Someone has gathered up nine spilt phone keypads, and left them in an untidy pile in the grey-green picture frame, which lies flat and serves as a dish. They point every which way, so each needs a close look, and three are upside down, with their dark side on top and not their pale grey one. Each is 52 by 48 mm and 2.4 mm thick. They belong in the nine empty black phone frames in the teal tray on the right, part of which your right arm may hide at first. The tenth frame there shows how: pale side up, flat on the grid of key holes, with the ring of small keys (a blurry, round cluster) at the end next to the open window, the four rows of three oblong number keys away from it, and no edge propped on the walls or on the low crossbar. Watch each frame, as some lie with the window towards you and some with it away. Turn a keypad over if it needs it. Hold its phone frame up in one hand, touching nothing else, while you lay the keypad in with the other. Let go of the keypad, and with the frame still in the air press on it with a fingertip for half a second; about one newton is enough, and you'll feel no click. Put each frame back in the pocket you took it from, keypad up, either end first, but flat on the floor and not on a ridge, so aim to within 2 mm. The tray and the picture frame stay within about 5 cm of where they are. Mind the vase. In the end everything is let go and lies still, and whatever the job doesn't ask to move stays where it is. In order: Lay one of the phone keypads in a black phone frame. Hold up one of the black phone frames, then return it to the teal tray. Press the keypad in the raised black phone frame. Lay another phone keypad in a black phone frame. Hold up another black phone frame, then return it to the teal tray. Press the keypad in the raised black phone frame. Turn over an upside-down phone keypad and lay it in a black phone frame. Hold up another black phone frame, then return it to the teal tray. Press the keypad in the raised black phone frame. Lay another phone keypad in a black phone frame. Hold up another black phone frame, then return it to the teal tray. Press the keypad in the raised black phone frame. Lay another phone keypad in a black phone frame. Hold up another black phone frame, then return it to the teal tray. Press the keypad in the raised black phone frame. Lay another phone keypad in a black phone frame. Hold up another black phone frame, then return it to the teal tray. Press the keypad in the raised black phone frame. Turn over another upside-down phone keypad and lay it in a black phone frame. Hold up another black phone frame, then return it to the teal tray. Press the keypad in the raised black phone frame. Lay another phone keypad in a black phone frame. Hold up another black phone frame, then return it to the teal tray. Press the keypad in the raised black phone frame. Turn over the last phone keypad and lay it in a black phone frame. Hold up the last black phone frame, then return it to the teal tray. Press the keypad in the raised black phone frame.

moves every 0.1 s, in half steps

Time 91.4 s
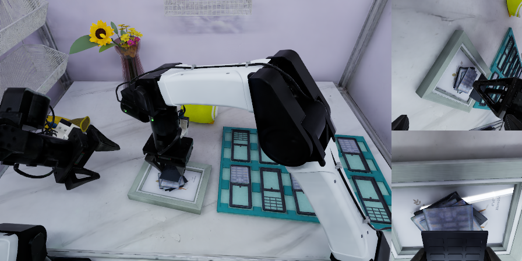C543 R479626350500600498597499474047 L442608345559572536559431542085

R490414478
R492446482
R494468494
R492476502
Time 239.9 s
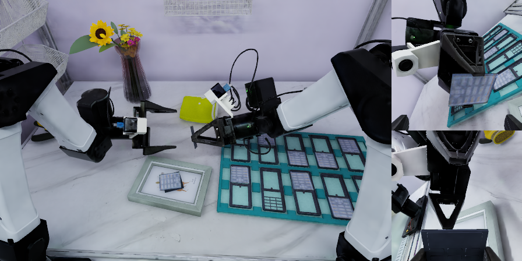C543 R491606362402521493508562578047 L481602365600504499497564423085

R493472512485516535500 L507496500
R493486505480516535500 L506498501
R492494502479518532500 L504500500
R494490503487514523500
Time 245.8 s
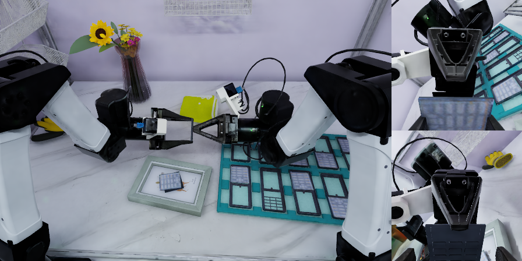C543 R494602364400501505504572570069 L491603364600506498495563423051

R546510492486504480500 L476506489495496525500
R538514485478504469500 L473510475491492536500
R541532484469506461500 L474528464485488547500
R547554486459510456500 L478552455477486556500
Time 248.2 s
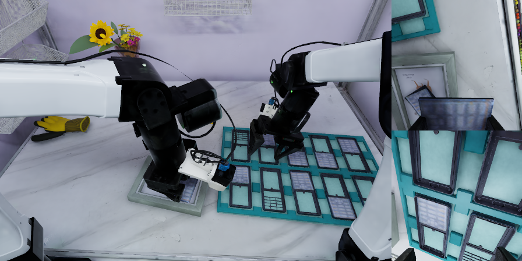C543 R537625359469594489595531501069 L490606325509599505473507404051

R536532470466514467500 L476516482491490536500
R529526470470510476500 L479516484492492530500
R526522471472510477500 L477516487493496524500
R524520470472510477500 L478512490495496518500
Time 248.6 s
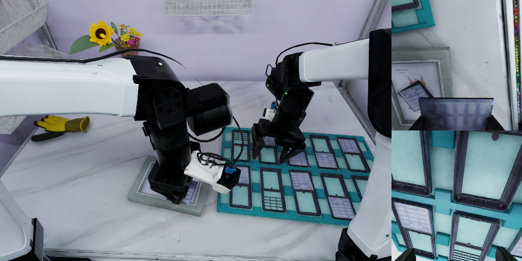C543 R541628359479596483598521496069 L490606324501600504476504403051

R523522472470510476500 L482512492494498515500
R521524471472510477500 L483512493495498513500
R522524469469512473500 L486512492495500513500
R521522468467512469500 L488510493496500511500
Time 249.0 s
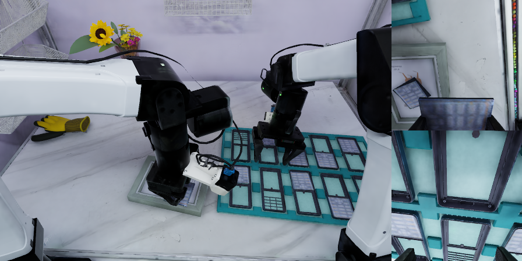C543 R543631358487597478599512492069 L489607323497600502477502403051

R517518471470512476500 L493508496496500507500
R515514470474510481500 L495504497
R516508468477508487500
R512506470481506489500
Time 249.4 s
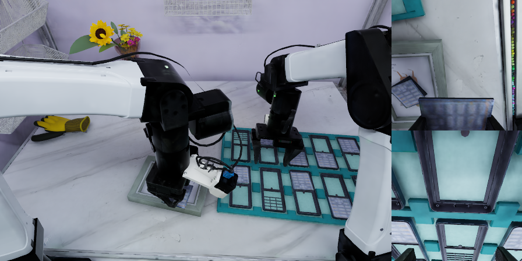C543 R543632358491596474599506489069 L488608323495600501477500403051

R511506472482504492500
R510508471482504492500
R508506474483504493500
R505504482489502496500
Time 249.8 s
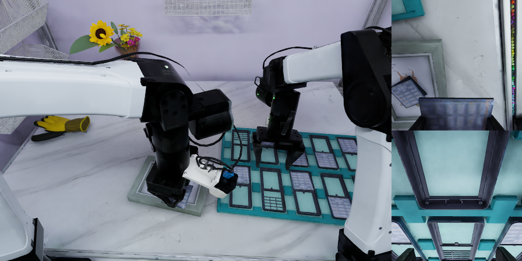C543 R544633355494595468599502487069 L488608323495600501477500403051

R503500490494500499500
R502498497
hold
hold
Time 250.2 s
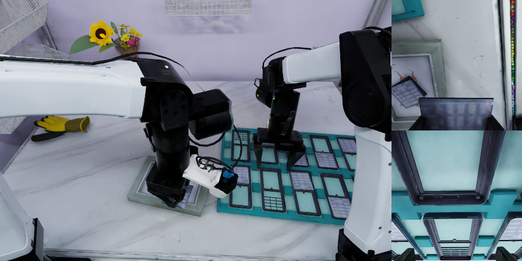C543 R544633354494594466599501487069 L488608323495600501477500403051

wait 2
R499510502
R499520502
R497520501
R497524501
R498524499
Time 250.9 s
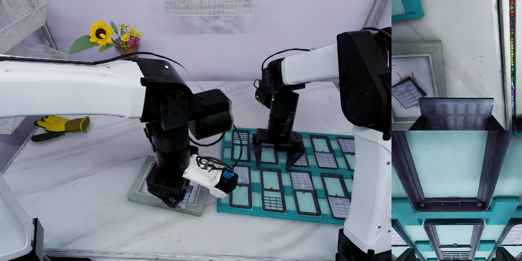C543 R544634355494594467599501487070 L488608323495600501477500403051

R498522496
R499520495
R499518495
R499518495
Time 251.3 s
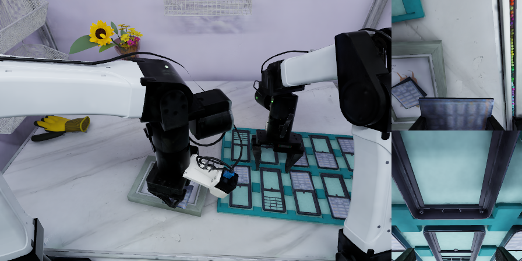C543 R544635355494594467599501487070 L488608323495600501477500403051

R500520493
R498522492497500501500
R498524492
R497524494
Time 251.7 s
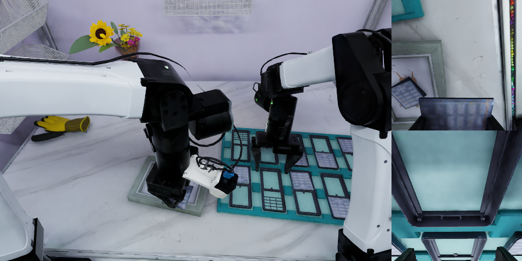C543 R544637355494594466599501487070 L488608323495600501477500403051

R499520495
R499516495
R500512493
R500512493
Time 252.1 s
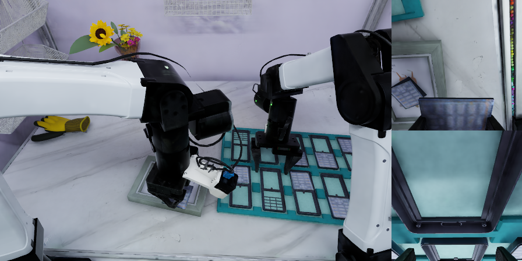C543 R544638355494594466599501487070 L488608323495600501477500403051

R498510492
R499508495
R499504497
R498504499
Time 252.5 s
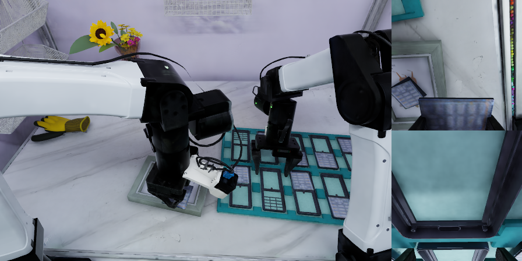C543 R544639354495594466599501487070 L488608323495600501477500403051

hold
hold
R501500498498498499478 L525504493
R501500498498500499478 L551512488
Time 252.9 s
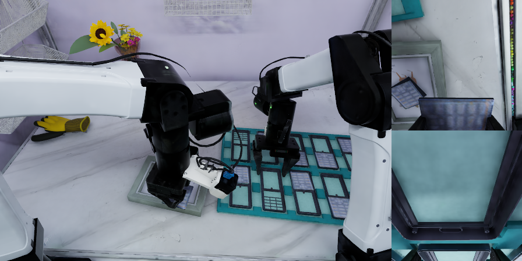C543 R544639354495594466599501487057 L489608322495600501476500403051

R501500498498500499480 L566522494
R500498500498500499487 L571530501
R500492500498500499487 L547522506
R500486500500500500487 L531510506
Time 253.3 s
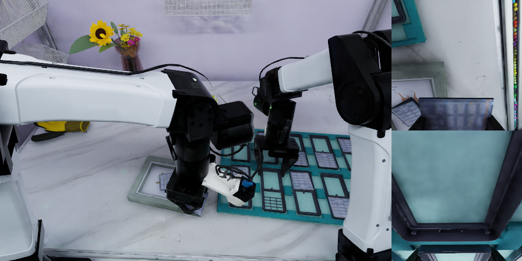C543 R544639354495594466599501487054 L496613322494600500476499403051

R500472500 L519498504
R499458502 L517496503
R498442503 L515498502
R500428504 L515498502
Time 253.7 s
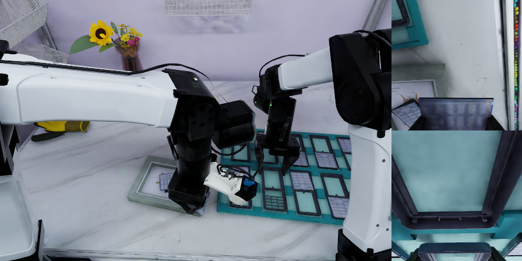C543 R544637354495593464599500487054 L497612322495600501476500403051

R481424501504502500490 L512500503
R465424496504506500490 L506502501
R439438490502508501490
R423450486502512501490
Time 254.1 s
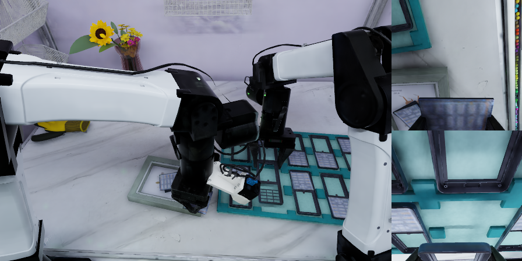C543 R538630354497593465599499488054 L499612322495600501477500403051

R431462488501512503490
R426470488501514503490
R424474488501518503490
R418478490501518503490
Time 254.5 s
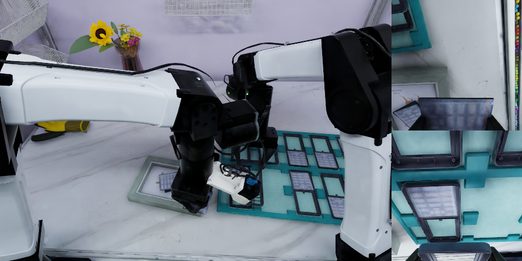C543 R527627351496594465599499485054 L499612322495600501477500403051

R411484486501516503490
R414488485499518502490
R420490486499518502490
R441490494499516502490
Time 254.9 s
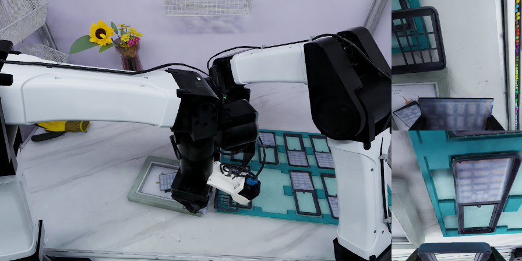C543 R514627348495594465598498482054 L499612322495600501477500403051

R451490497500516504490
R457490498500514504490
R457490498502512504490
R455490497502510504490
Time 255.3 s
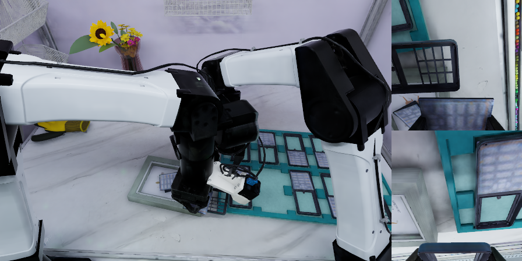C543 R509626346494593464597497478054 L499612322495600501477500403051

R461490500502510504490
R471490506501508505490
R475490507501508505490
R477490503501508505490
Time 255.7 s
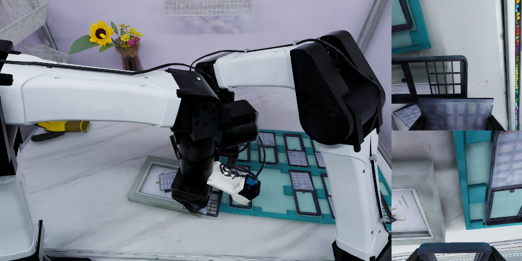C543 R505626345494593464597497475053 L499612322495600501477500403051

R475488499501508505490
R473488498503508506490
R475488499503506506490
R479488504503506506490
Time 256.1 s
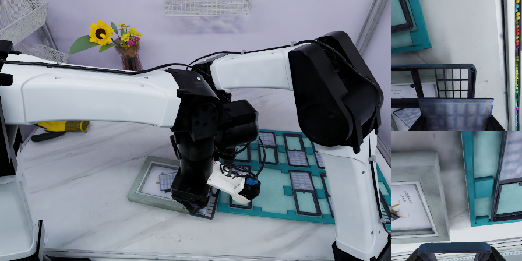C543 R503626343493593464596497474053 L499612322495600501477500403051

R485488505504504505490
R488488509504504505490
R488488509504504505490
R488488509504504505490
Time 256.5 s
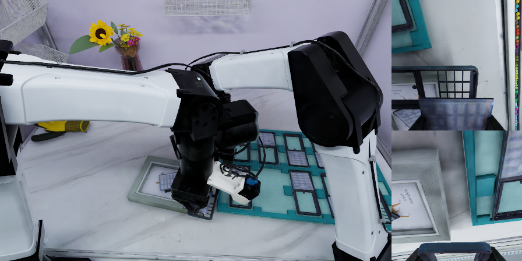C543 R503626343493593464596497473053 L499612322495600501477500403051

R488488509503504506490
R489488507503502506490
R492490507504502505490
R495492504
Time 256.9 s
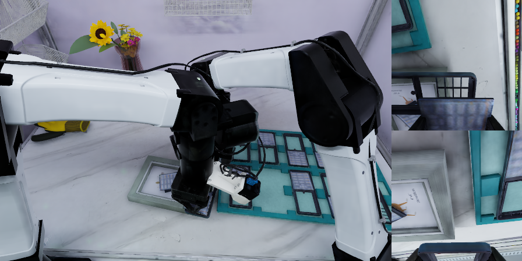C543 R502626344491593465596498472053 L499612322495600501477500403051

R498494503
R499494502
R500494500
R500494500
R500494500
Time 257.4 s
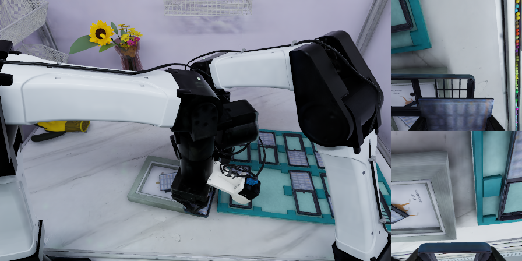C543 R502625344491593466596499471053 L499612322495600501477500403051

R501494498
hold
hold
hold
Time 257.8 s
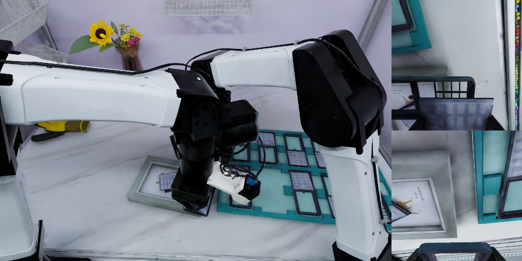C543 R501625345490594466596500471053 L499612322495600501477500403051

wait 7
L501508505
L501514510
L502518513
L503516511
L500516512502500497500
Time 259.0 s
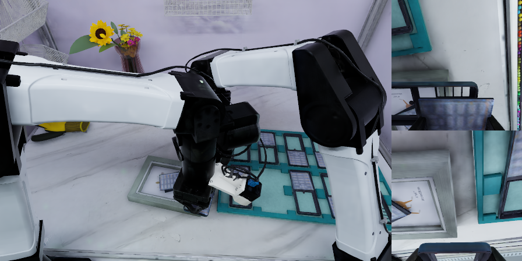C543 R501625344490594466596500472053 L500614323495600501476500403051

L498520515
L495522516
L494520515
L495520513
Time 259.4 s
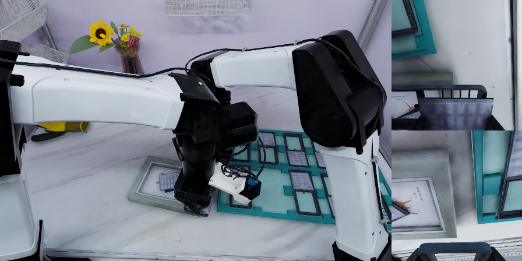C543 R501625344490594466596500472053 L500615324497600501476501403051

L494518510
L493516508
L492514507
L491512504
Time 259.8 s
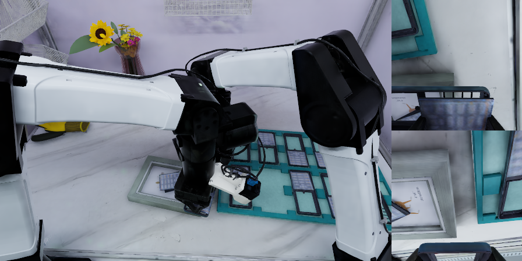C543 R501625344490594466596500472053 L500616325497600501476501403051

L491512504
L493510505
L495504504
hold
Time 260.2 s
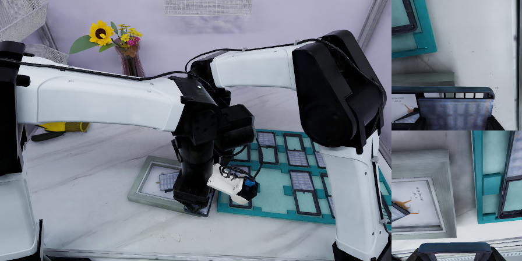C543 R501625344490594466596500472053 L499617325496600501476500403051

hold
hold
hold
L500500500500500500514
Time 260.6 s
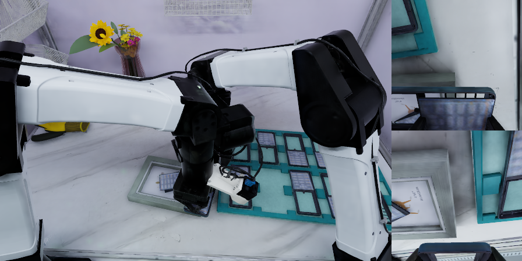C543 R502625344490594466596500472053 L499617325496600501476500403053

L500500500500500500509
L500500500500500500505
hold
hold
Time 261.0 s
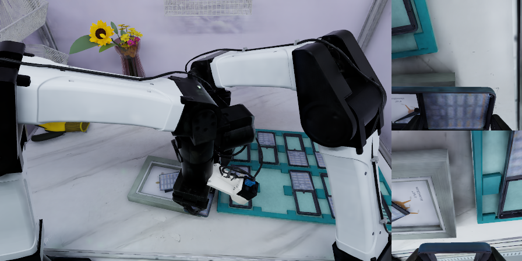C543 R502625344490594466596500472053 L499617325496600501476500403061

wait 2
L500492500
L499486497
L496482486
L494478478
L493480468
L492482461
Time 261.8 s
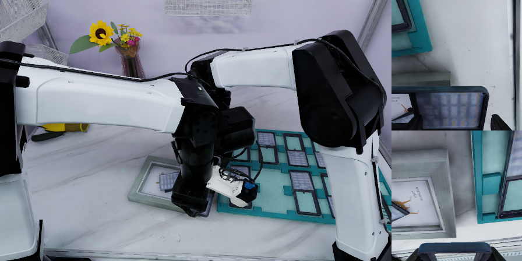C543 R502625344490594466596500472053 L498617323495600501476499403061

L492490466
L496494475500496496500
L501502487501496494500
L507508492502496492500
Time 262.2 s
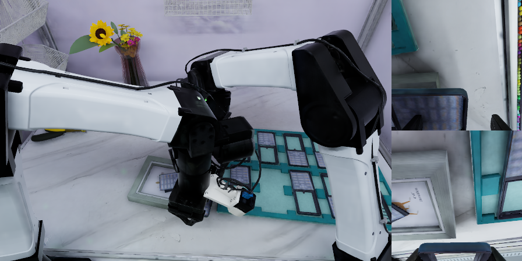C543 R502625344491594466596499472053 L497619320494600501476499403061

L504514493501498494500
R496498500 L502522492
R495496497 L502518489
R494494494495500504490 L498514487
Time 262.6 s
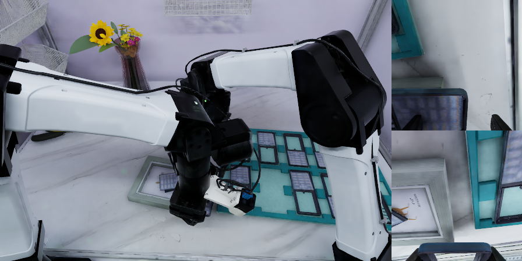C543 R503626345493595469596498472053 L498620321497600503476503403061

R492494493493500505490 L497510485
R493494492493500505490 L496510484
R492494491493500505490 L496510484
R493494492493500505490 L496510484
R492494493494500506490 L496510484
R494492494495500504490 L496510484
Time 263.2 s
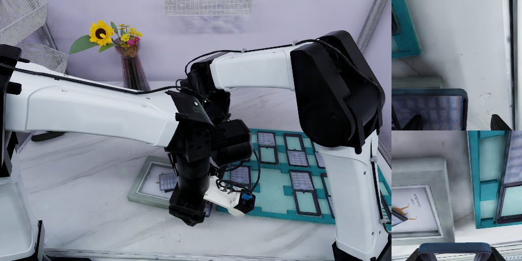C543 R502626345492594468596498472053 L497621321496600503476502403061

R494492494 L497510485
R496492495 L497508485
R496492495 L497496485
R496494495 L497482485
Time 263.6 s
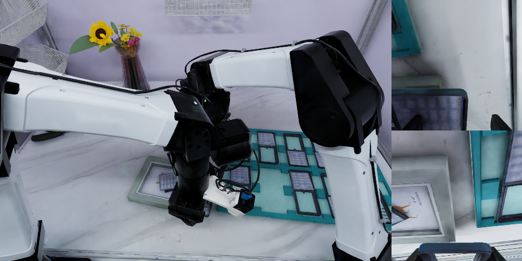C543 R502625345491594467596499472054 L497620321496600503476502403061

R498494496 L499474486
R502496497 L503468488
R504502500 L506474490
R507504504 L508480493
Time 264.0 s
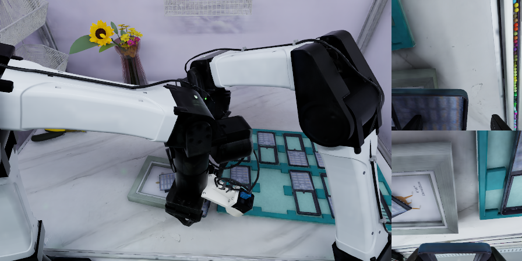C543 R501624343488592463596501471054 L496618319493600500476499403061

R508506507506500494490 L511484497
R508508509507500495490 L512486500501498494500
R508508509507500495490 L512486500501498494500
R507508511507498495490 L510488499501498494500
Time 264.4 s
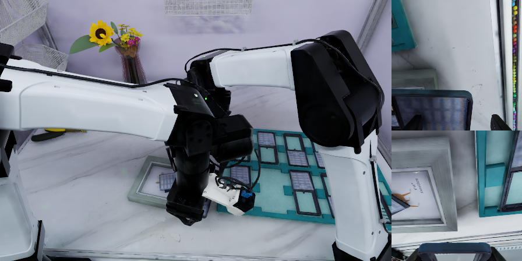C543 R501624343488592462596500471054 L496617319494600501477499403061

R506508513509498496490 L507490500
R506510513509498496490 L505492499
R505510515509498496490 L503492499
R505510512508498498490 L501492498
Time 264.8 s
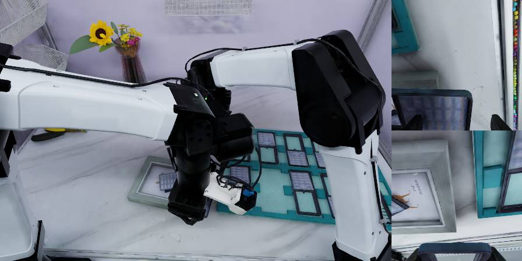C543 R501624343489593464596500472054 L497616320496600501477500403061

R501508510505500499490 L501494498
R500506507
R500502504
hold
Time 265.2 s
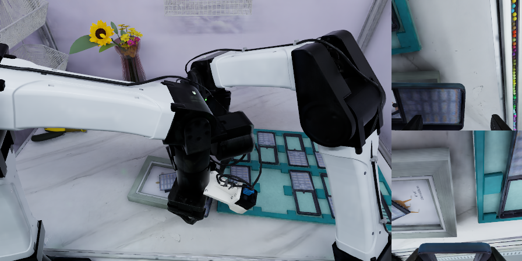C543 R501625344490593465596500472054 L497616319497600501477501403061

hold
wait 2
L498488496
R501502498 L496474491
R508504498 L491460479
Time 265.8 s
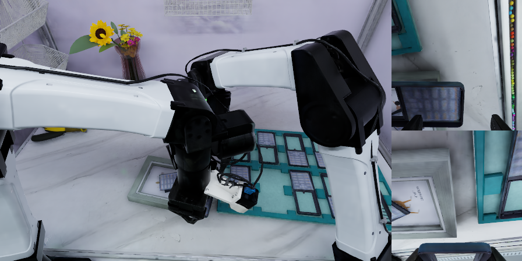C543 R501625344490593465596500472054 L498614319498600501477501403061

R517506498 L485454466
R536498502501496498490 L477466475500488504500
R551492508502494501490 L473484491499474506500
R571490518503490502490 L472500512499462506500
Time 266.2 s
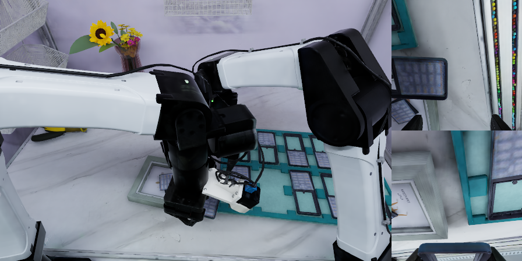C543 R507625344490593465596500471053 L497608315499600501482501402061

R586492519502488501490 L475508520499456506500
R573496514502486501490 L475510523500462504500
R573502514500484500490 L474514525499462506500
R575506513498482499490 L474516525499462506500
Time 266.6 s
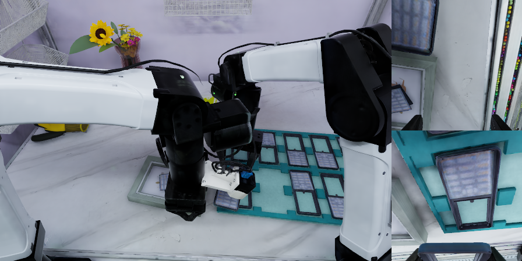C543 R519625348490594467596501473053 L495608318498600501500501400061

R578508513498482499490 L476518525499462506500
R585512517498482499490 L473520526500460504500
R587514518498482499490 L474520525500460504500
R581516516500482500490 L476518525500462504500
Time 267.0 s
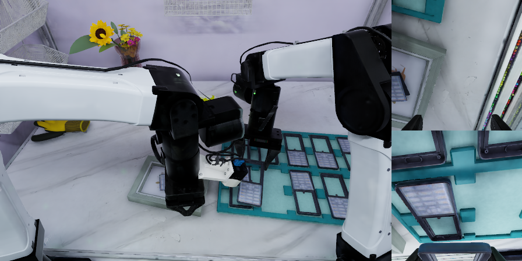C543 R532627351491594466597501477054 L493610322497600500518500402061

R576524516500480500490 L478518531501456503500
R571534518500480500490 L477520535501450503500
R552538518502480501490 L474524538500446504500
R536544514500480500490 L475524539500444504500
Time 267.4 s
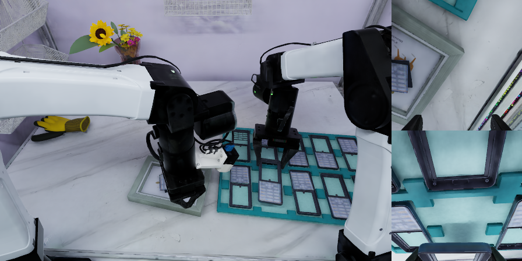C543 R542630354493594467598501481054 L491611327498600499540500409061

R518538505498484499490 L475526539500444504500
R506530501496488500490 L474528538500442504500
R503522499496492500490 L474532538499442506500
R501518498496494500490 L472534537499442506500
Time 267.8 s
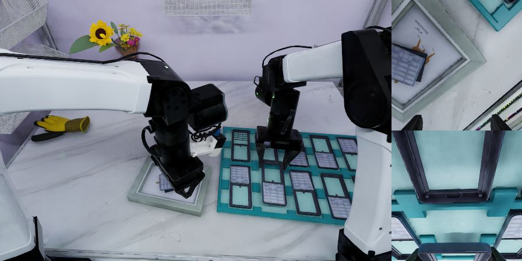C543 R544632355494595468599501485054 L488612333499600499564500423061

R501518498494494499490 L475534536498442508500
R502518497494494499490 L473538535498442508500
R502514497494496499490 L473540535497442510500
R501508498 L472544537497442510500
